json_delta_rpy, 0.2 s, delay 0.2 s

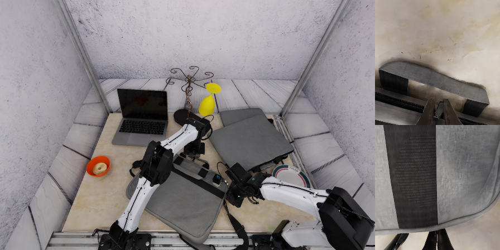R 187 -132 34, 17 23 -96, 85 -52 3, 0. L 391 24 39, 1 -1 -100, -5 -100 1, 10. Camera -128 63 876, 66 0 -75, 0 -100 1

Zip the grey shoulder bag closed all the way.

{"right": {"position": {"x": 8.7, "y": 4.7, "z": 1.3}, "rotation": {"roll": 0.2, "pitch": 0.2, "yaw": 0.8}}, "left": {"position": {"x": 1.7, "y": 0.6, "z": 0.9}, "rotation": {"roll": 0.2, "pitch": -0.5, "yaw": -0.6}, "grip": 0.00}}
